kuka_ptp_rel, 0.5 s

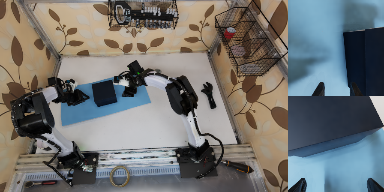R joints 35 128 96 -25 -26 -45, 394 71 59, 13 64 -76, 99 -6 12, 79. L joints 16 100 55 -31 37 1, 344 303 48, 35 -53 -77, 8 -81 59, 32. Camera -140 -21 875, 51 -3 -86, -5 -100 1

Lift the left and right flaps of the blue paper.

R: PTP_REL {A1 -0.59, A2 -5.36, A3 -6.22, A4 0.92, A5 8.09, A6 17.02}
R: GRIP(86.3)
L: PTP_REL {A1 2.81, A2 -2.96, A3 -0.12, A4 -2.72, A5 -5.64, A6 1.90}
L: GRIP(53.5)
